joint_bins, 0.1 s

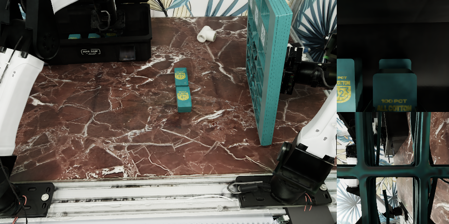R joints -34 107 55 -79 -77 -42, 277 -293 137, 42 89 -17, -10 -14 -98, 50. L joints -22 147 137 -59 -11 -21, 548 122 56, 38 5 -92, 4 -100 -4, 38. Camera -201 -38 563, 62 -3 -78, -4 -100 1

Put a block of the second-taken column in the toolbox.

128 128 128 128 128 128 20 128 128 127 129 128 128 70
